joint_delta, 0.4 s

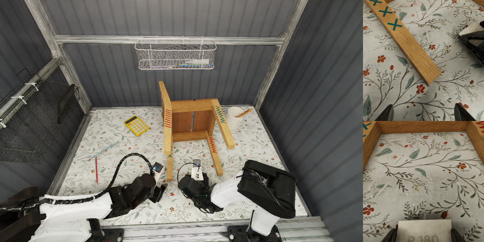R joints 62 98 27 22 47 40, 256 -89 29, 85 3 -53, 4 -100 1, 54. L joints -59 69 20 7 -19 -16, 202 73 64, 63 -43 -64, -57 -82 0, 63. Camera -121 -5 805, 68 -3 -73, -2 -100 2

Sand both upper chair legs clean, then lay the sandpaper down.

R499492502502514500495 L500500500500500500499
